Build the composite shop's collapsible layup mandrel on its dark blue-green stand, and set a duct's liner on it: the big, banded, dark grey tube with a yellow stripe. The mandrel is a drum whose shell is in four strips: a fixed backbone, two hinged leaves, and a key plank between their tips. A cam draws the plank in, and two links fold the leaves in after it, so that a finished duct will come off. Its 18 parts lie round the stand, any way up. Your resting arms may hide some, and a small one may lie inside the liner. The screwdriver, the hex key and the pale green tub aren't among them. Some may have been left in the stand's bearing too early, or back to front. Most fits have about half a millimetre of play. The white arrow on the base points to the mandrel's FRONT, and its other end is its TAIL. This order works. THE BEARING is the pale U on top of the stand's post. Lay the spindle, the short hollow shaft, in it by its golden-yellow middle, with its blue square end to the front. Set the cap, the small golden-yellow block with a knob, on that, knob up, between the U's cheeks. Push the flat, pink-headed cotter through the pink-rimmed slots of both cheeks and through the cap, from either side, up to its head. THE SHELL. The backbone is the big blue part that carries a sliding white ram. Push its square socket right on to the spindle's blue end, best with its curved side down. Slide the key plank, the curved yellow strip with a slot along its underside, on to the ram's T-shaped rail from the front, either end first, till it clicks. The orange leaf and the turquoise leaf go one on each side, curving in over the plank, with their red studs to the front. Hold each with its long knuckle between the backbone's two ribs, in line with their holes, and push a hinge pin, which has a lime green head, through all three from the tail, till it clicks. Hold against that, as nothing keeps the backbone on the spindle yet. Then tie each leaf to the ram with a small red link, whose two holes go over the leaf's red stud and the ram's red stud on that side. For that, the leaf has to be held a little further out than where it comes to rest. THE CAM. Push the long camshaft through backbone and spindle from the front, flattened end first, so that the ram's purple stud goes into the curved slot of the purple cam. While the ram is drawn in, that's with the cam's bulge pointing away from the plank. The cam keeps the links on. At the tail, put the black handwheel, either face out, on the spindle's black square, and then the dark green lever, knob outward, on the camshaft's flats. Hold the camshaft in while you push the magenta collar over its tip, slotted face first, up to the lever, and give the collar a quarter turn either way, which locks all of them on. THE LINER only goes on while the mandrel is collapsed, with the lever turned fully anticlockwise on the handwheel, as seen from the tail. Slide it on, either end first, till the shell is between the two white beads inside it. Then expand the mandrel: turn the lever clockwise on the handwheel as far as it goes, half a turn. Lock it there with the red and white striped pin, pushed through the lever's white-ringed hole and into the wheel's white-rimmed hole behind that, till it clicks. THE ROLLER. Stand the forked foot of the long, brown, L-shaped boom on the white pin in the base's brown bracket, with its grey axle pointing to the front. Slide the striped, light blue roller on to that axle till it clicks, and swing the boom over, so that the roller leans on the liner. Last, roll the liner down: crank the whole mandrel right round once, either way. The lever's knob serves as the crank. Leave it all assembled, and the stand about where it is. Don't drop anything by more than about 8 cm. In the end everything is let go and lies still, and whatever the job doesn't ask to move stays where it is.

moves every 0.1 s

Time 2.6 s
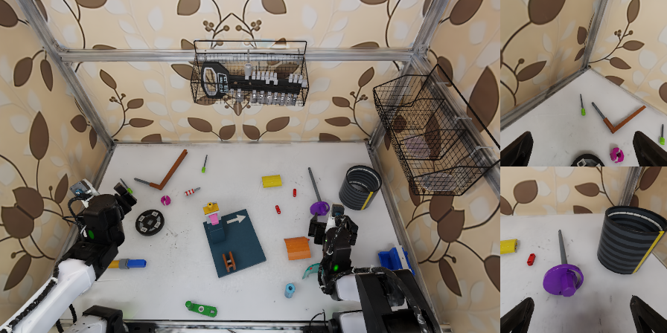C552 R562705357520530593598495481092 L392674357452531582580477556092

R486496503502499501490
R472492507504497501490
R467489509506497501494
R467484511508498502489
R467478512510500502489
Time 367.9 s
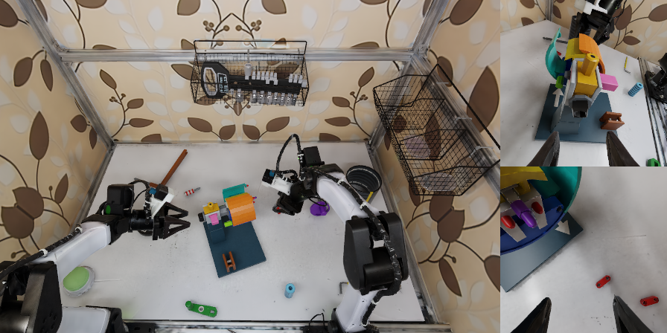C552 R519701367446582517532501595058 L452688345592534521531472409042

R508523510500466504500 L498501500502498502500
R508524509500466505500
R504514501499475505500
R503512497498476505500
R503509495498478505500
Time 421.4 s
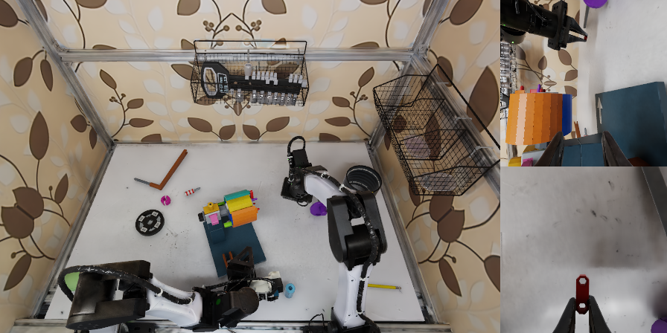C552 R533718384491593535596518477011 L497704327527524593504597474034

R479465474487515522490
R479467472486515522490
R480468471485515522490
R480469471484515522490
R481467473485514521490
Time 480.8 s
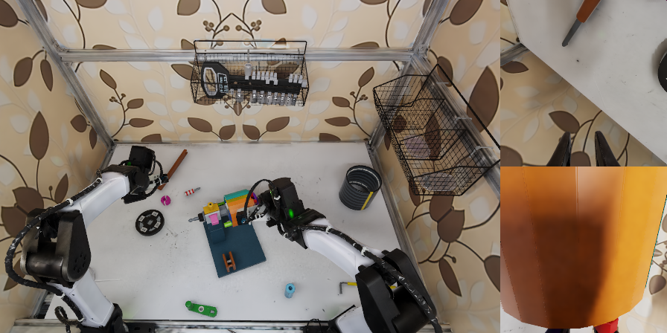C552 R505693365460561568481421559020 L391699379445575536526557422020

R491499495500496502490 L476535497483495490500
R491498495500496503490 L477537494482495488500
R491498495500496503490 L479539490481494486500
R491498495500496503490 L486533490483496487500
R491499495500496502490 L492534486482496485500
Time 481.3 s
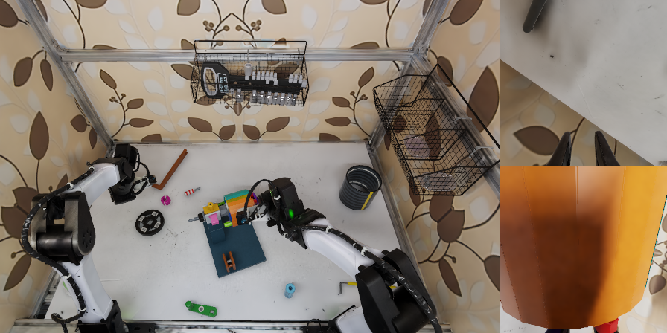C552 R505693365460561568481421559020 L380711379452586518542540418020

R491499495500496503490 L499535483481497482500
R491499495500496503490 L512532482480499479500
R491499495500496503490 L523529480480501477500
R491499495500496502490 L539519480482504479500
R491498495500496503490 L546510483485506481500
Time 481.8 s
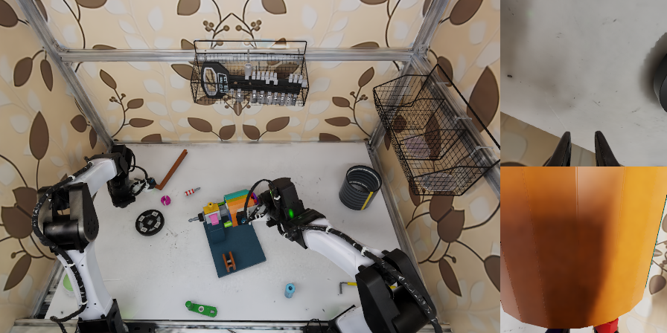C552 R505693365460561568481421559020 L383719377471596503549517415020

R491498495500496503490 L545505485487507485500
R491499495500496503490 L541503486489507488500
R491498495500496503490 L534503485490506490500
R491499495500496502490 L528504485491505492500
R491499495500496503490 L523503486492504493500
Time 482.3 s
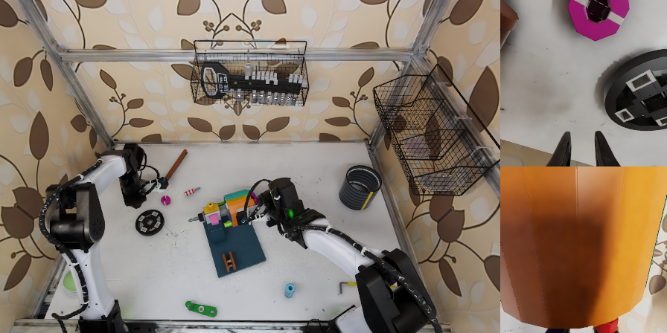C552 R505693365460561568481421559020 L396719376481598500543508410020

R491498495500496503490 L520501488493503494500
R491499495500496503490 L518500489493503495500
R491499495500496503490 L517499489494503495500
R491499495500496503490 L516499490494503496500
R491499495500496502490 L516499490494502496500
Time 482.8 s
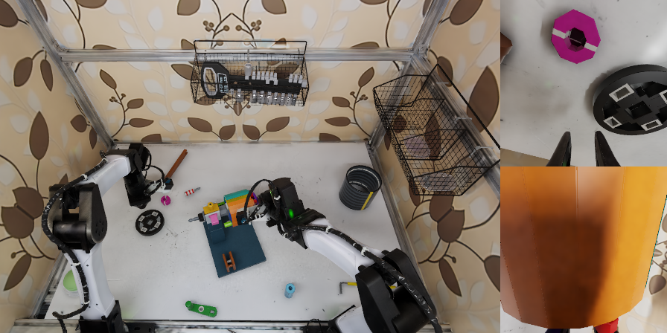C552 R505693365460561568481421559020 L400719375484599499541506409020

R491498495500496503490 L514499490494502496500
R491499495500496503490 L511499490494501496500
R491499495500496503490 L509500490494501497500
R491498495500496503490 L507501490494501497500
R491498495500496503490 L507501490494500497500
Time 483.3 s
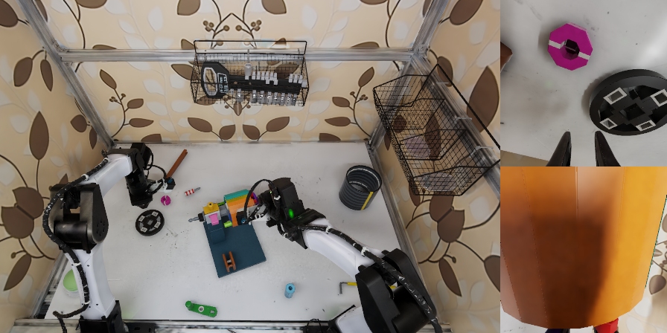C552 R505693365460561568481421559020 L402718375485599499540505408020

R491499495500496503490 L507501490494500497500
R491499495500496503490 L506501490495500497500
R491499495500496503490 L505502491495500498500
R491498495500496503490 L504503493496500499500
R491499495500496503490 L502503495
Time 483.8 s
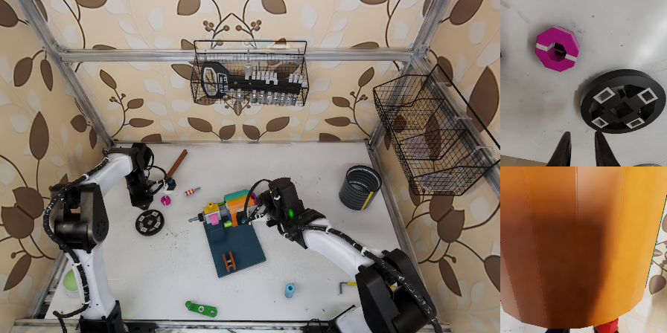C552 R505693365460561568481422559020 L403718373487599495539501408020

R491499495500496503490 L501503498
R491498495500496503490 L500502500
R491499495500496503490
R491499495500496503490
R491498495500496503490
R491499495500496503490
R491499495500496502490 L499507503502501500500
R491499495500496503490 L499514506
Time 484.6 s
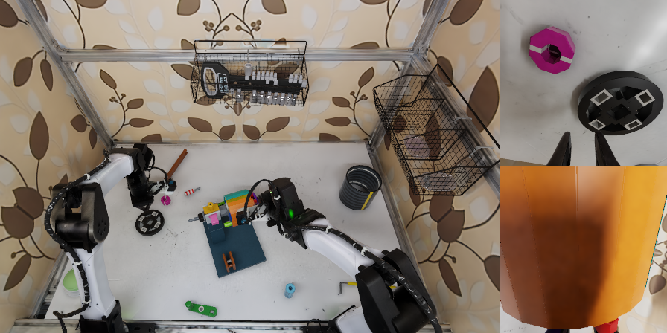C552 R505693365460561568481422559020 L404718373487599495540500408020

R491499495500496503490 L499520505
R491498495500496503490 L498525501
R491499495500496503490 L497524498
R491499495500496503490 L497520499
R491499495500496503490 L497515499501501499500
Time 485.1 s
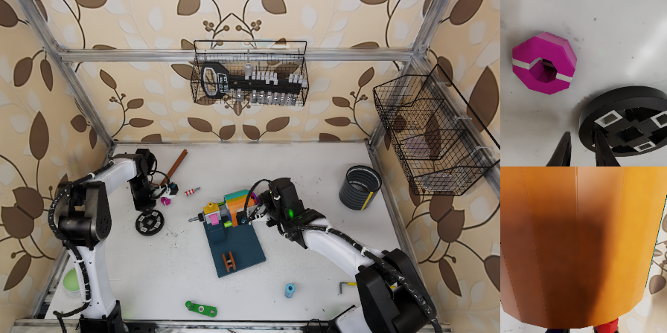C552 R505693365460561568481422559020 L404725373487599495540500408020

R491499495499496502490 L496514498500500500500
R491499495500496503490 L497511497
R491499495500496503490 L498509498
R491499495500496503490 L497508497
R491498495500496503490 L497507497
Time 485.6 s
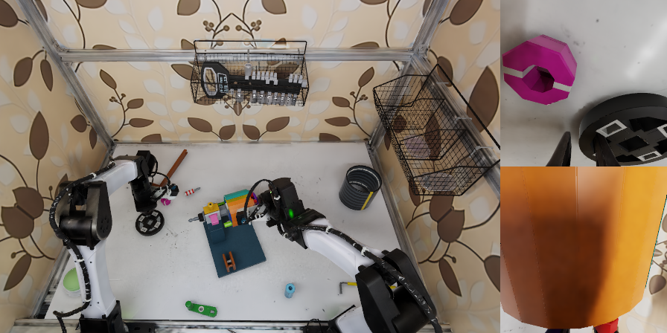C552 R505693365460561568481422559020 L404727373487599495540500408020

R491499495500496502490 L497507497500501500480
R491499495500496503490 L497506497500501500480
R491498495500496503490 L498505499500501500489
R491499495500496503490 L498505499500501500490
R491499495500496503490 L498505498500500500490
R491498495500496503490 L498497497499501500490
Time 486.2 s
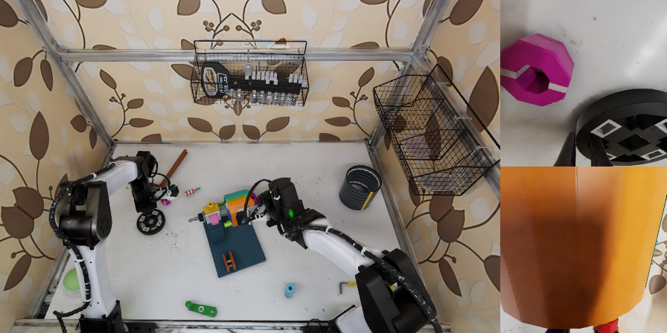C552 R505693365460561568481422559020 L404727373487599495539500408012

R491498495500496503490 L498489495
R491498495500496503490 L498477497
R491499495500496503490 L498465499500500500490
R491498495500496503490 L498466499
R491498495500496503490 L498470501
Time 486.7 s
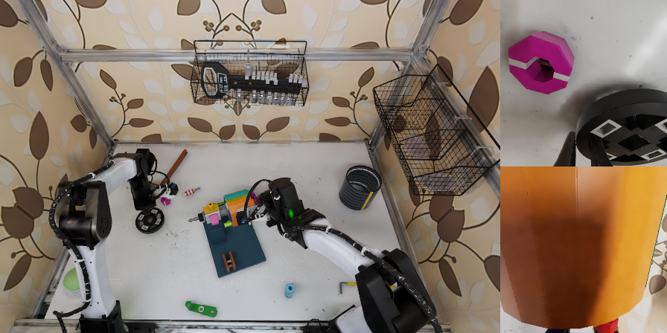C552 R505693365460561568481422559020 L404724373487599493539499408012

R491499495500496503490 L498476499
R491499495500496503490 L498478500
R491499495500496503490 L498478502
R491499495500496503490 L498478503503500499490
R491499495500496503490 L499480503503500500490
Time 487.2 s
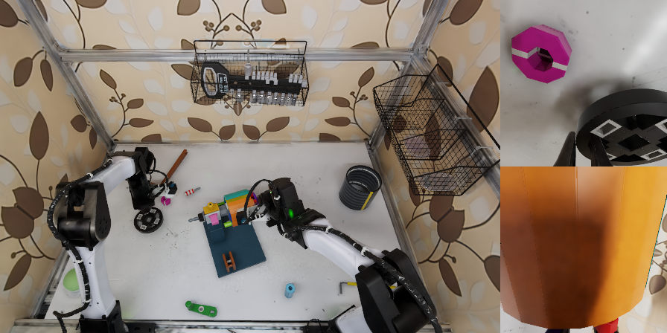C552 R505693365460561568481422559020 L403721372487599493540499408012

R491499495500496503490 L499486502
R491498495500496503490 L501494500
R491499495500496503490 L501501498
R491499495500496503490 L501503499
R491499495500496502490 L501503500
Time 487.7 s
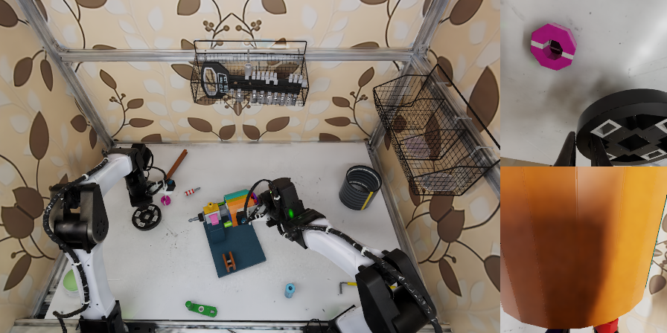C552 R505693365460561568481422559020 L403718372487599494540500408012

R491498495500496503490 L500503501
R491498495500496503490 L500503501
R491499495500496503490 L500503501
R491498495500496503490 L501503501
R491498495500496503490 L500503501
R491498495500496503490 L499503501
R491499495500496503490 L499503501
R491499495500496503490 L507498500506503494490
R491499495500496503490 L514494498512506489490
R491499495500496503490 L521489496517508484490
R491499495500496503490 L524479499521509482490
R491499495500496503490 L525474506525510480490
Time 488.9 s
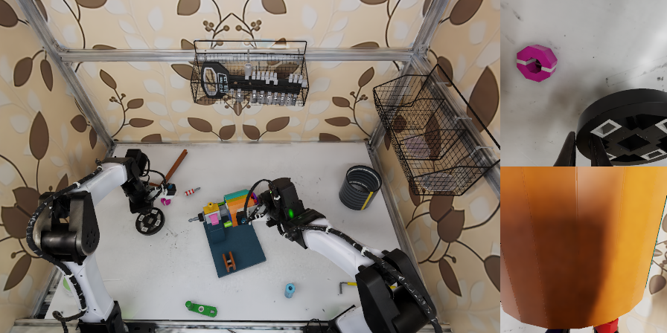C552 R505693365460561568481422559020 L408717369500600506533506406012

R491499495500496503490 L526476506525510480490
R491498495500496503490 L526479504525511480490
R491499495500496503490 L527479504525511480490
R491498495500496503490 L528477504525511480490
R491498495500496503490 L528475504526511479490
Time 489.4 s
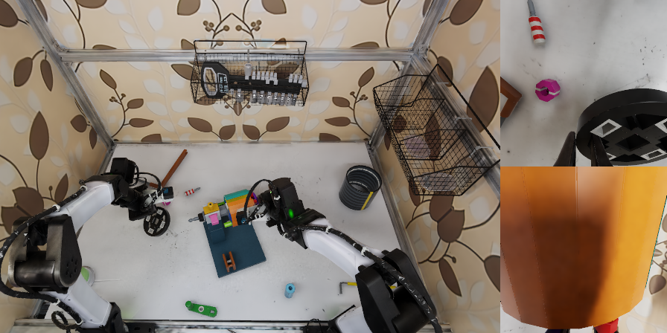C552 R505693365460561568481422559020 L416711366524593528526522406012

R491499495500496503490 L528473503526511479490
R491499495500496503490 L527472502527511479490
R491499495500496503490 L526470501527512479490
R491499495500496503490 L526469500527512479490
R491498495500496503490 L524468499526512480490
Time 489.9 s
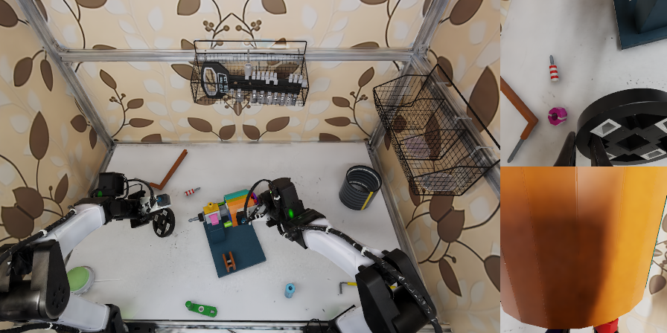C552 R505693365460561568481422559020 L424705363547576545523539411012

R491498495500496503490 L524467497526512480490
R491499495500496503490 L523466494527513481490
R491499495500496503490 L522465492527513481490
R491498495500496503490 L522463490527514481490
R491499495500496503490 L521462489527515482490
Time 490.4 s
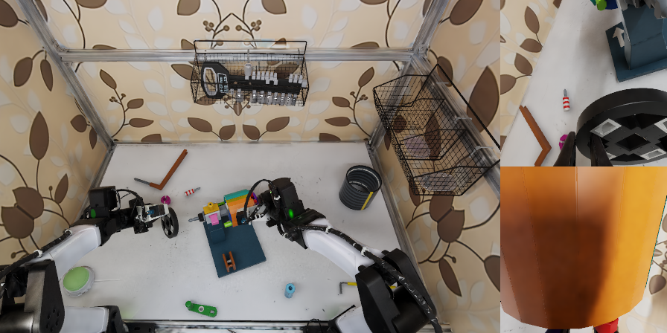C552 R505693365460561568481422559020 L431698359566552554522555420012

R491498495500496503490 L521461487527515482490
R491499495500496503490 L520461485527515482490
R491498495500496503490 L521461483526516483490
R491499495500496503490 L521461481525516485490
R491498495500496503490 L521463482523515487490
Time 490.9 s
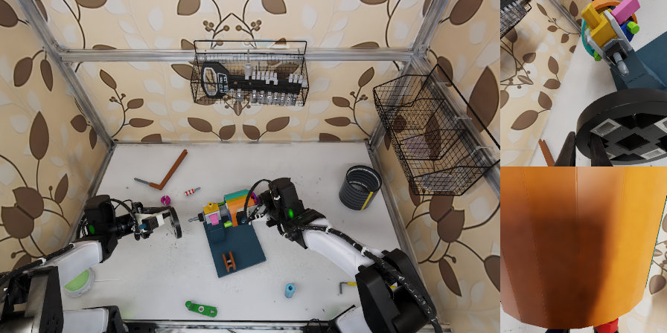C552 R505693365460561568481422559020 L437690354582525552522569432012

R491499495500496503490 L521467483521514489490
R491499495500496503490 L520474487516511491490
R491498495500496503490 L520482490511509493490
R491498495500496503490 L518490494506505495490
R491499495500496503490 L515494496504503497490
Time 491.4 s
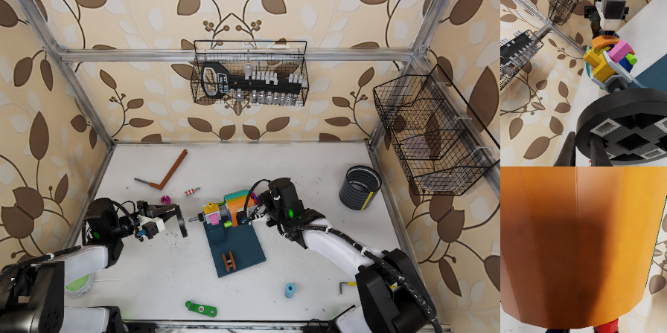C552 R505693365460561568481422559020 L444684352588511545521577440012

R491499495500496503490 L513497498502501498490
R491498495500496503490 L511499501
R491498495500496503490 L510499502
R491499495500496503490 L509498503
R491499495500496503490 L508497504502498498490
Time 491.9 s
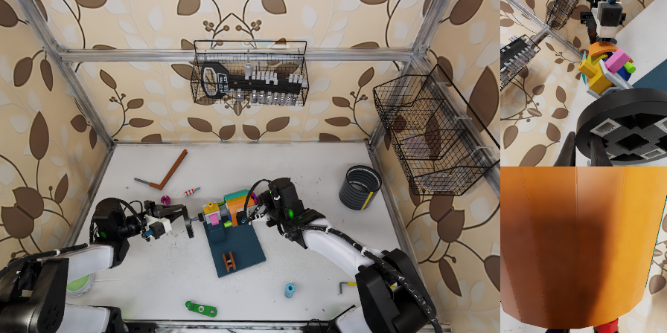C552 R505693365460561568481422559020 L449684352589511543520577439012

R491498495500496503490 L508496505502498498490
R491499495500496503490 L507497504
R491498495500496503490 L507497503
R491499495499496503490 L507497503501499499490
R491499495499496503490 L507497503
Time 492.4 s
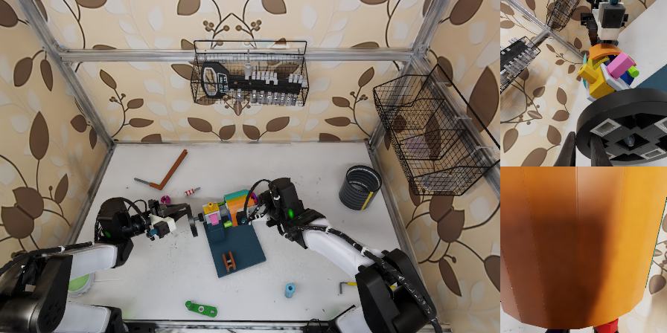C552 R505693365460561568481421559020 L451684352590510543520577440012

R491498495499496503490 L504498503
R491499495499496503490 L502498502
R491498495500496503490 L501497501
R491498495499496503490 L501497501
R491498495499496503490 L501498501
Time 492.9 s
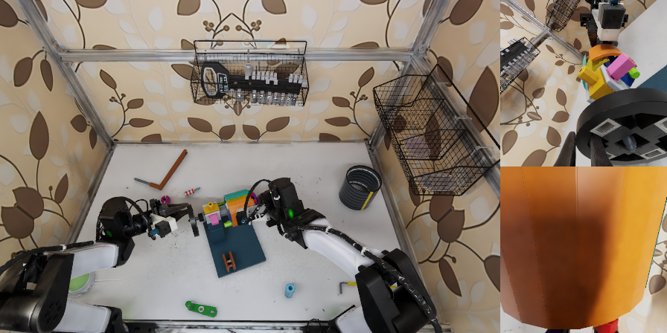C552 R505693365460561568481421559020 L452684353590510543520577440012

R491498495500496503490 L501498501
R491499495500496503490 L500498501
R491498495499496503490 L500498500
R491499495499496503490 L500498499
R491499495500496503490
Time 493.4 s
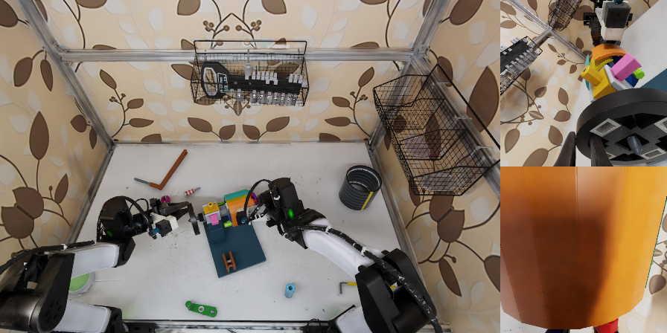C552 R505693365460561568481421559020 L452683353589509545522578441012

R491498495500496503490
R491499495499496503490 L500501498
R491499495500496503490 L500501498
R491498495500496503490
R491499495499496503490
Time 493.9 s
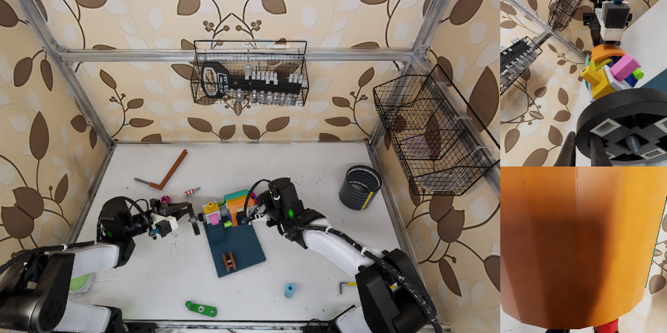C552 R505693365460561568481421559020 L452684353589509545522577441012

R491499495499496503490
R491499495500496503490
R491498495500496503490 L501500499
R491499495499496503490 L503500498
R491498495500496503490 L503500499
R491498495500496503490 L502499500
R491498495500496503490 L501498502
R491498495500496503490 L501498502
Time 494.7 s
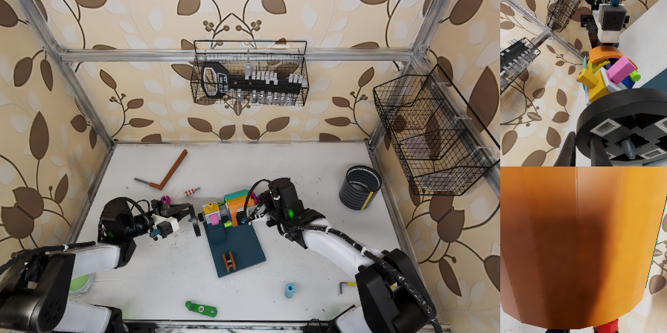C552 R505693365460561568481421559020 L453684352589509544521577440012

R491499495499496503490 L501498502
R491499495499496503490 L500498502
R491498495500496503490 L500498502
R491498495500496503490 L500498502
R491498495500496503490 L501498502
R491498495500496503490 L501498502
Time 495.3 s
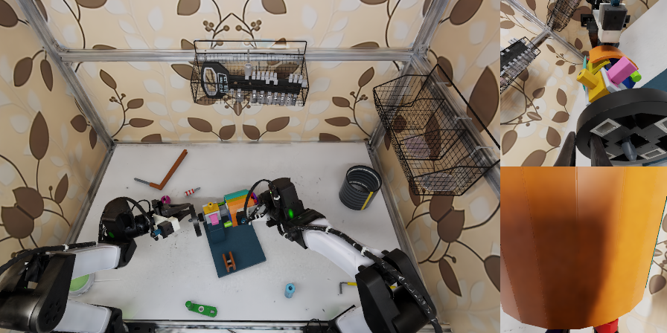C552 R505693365460561568481421559020 L454684353589509544521577440012

R491499495499496503490 L501498502
R491498495500496503490 L501498502
R491498495500496503490 L501499502
R491498495500496503490 L502499502
R491499495500496503490 L502499502
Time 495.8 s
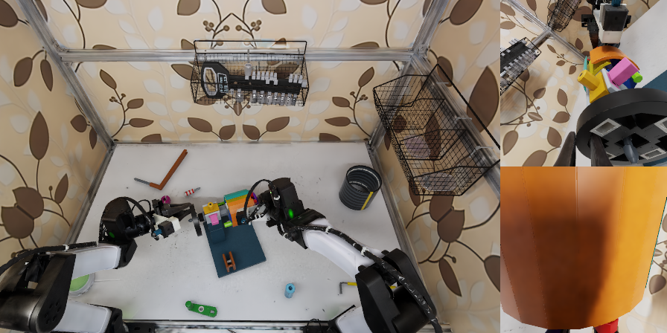C552 R505693365460561568481421559020 L454684353589509544522577441012

R491499495499496503490 L502499502
R491498495500496503490 L501499502
R491498495500496503490 L501499503
R491499495500496503490 L501499503
R491499495499496503490 L502499503
R491499495499496503490 L502500502
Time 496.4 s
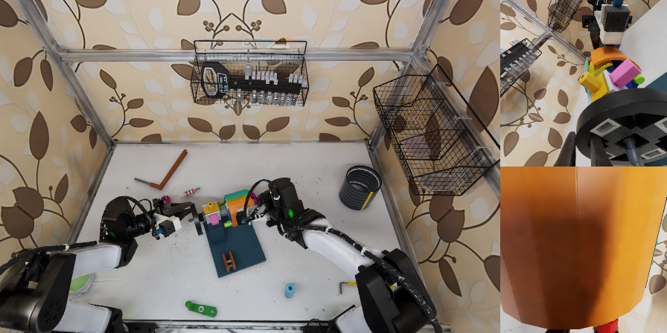C552 R505693365460561568481421559020 L455683353589509544522578441012

R491498495500496503490 L502502502
R491499495500496503490 L503501503
R491498495500496503490 L505501504
R491498495500496503490 L507500504
R491499495499496503490 L508500503501500501490
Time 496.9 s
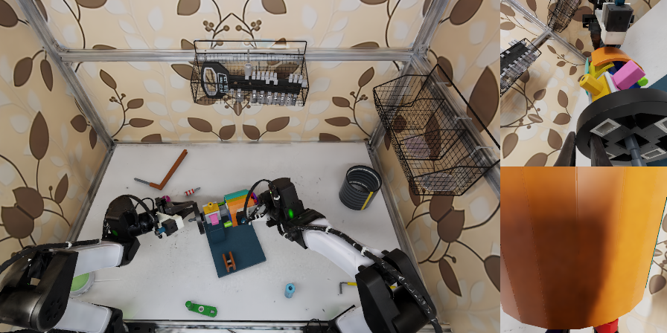C552 R505693365460561568481421559020 L456683354589509544522578441012

R491499495499496503490 L507501502
R491498495500496503490 L505501501
R491498495500496503490 L503501501
R491499495500496503490 L502501500
R491498495500496503490
R491498495500496503490
R491499495499496503490
R491498495500496503490
R491498495500496503490
R491498495500496503490
R491499495500496503490
R491498495500496503490
R491498495500496503490
R491498495500496503490
R491498495500496503490 L501501500500501500514
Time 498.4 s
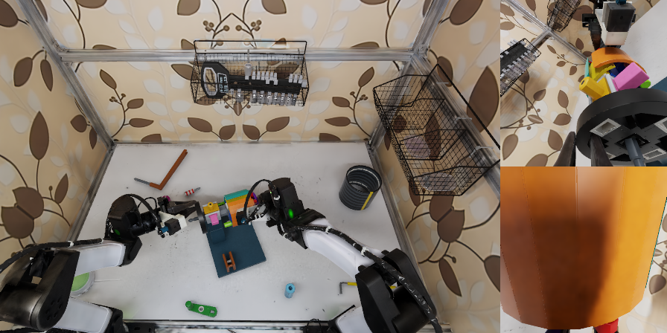C552 R505693365460561568481422559020 L458683355589509545522578441012

R491499495499496503490 L501501500500501500505
R491498495500496503490
R491498495500496503490 L500502497499501500495
R491499495499496503490 L499501497
R491499495499496503490 L499502498
R491498495500496503490 L499502498
R491498495500496503490 L497502497
R491498495500496503490 L495502495
R491499495500496503490 L493502494499502500500
